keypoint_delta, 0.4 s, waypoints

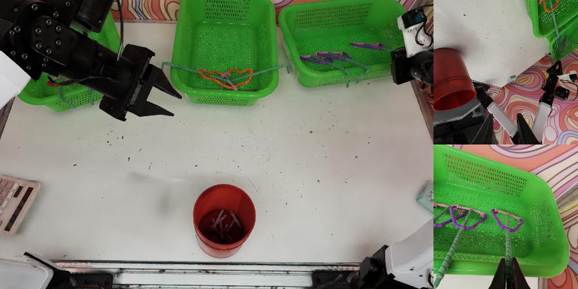R 454 548 532, -2 55 83, 92 -31 23, 7. L -63 407 281, 66 74 9, 40 -46 79, 24. Camera 690, 3 89 45, 100 -3 0

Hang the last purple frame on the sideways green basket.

R499519499504497501496501499 L500500500502497503498501496
